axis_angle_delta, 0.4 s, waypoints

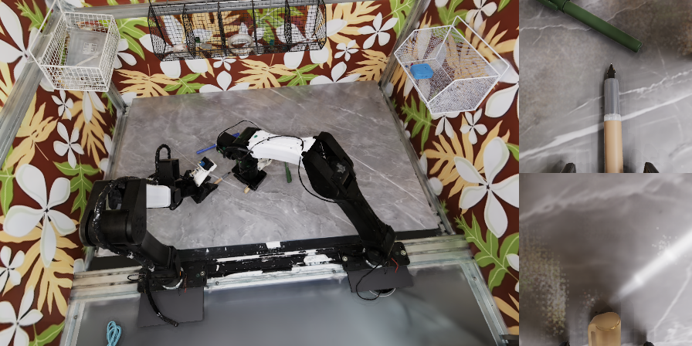R 283 51 17, 0 1 -100, -70 -71 -1, 42. L 302 186 21, 47 -60 -65, -80 -60 -2, 37. Camera -169 43 857, 51 -3 -86, -9 -100 -2

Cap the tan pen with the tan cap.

right position: 0.1 -0.1 -0.3; rotation: -0.27 -0.02 0.96 0.4; gripper: 4.3
left position: -0.6 0.2 -0.8; rotation: 0.60 0.72 0.35 1.7; gripper: 3.7
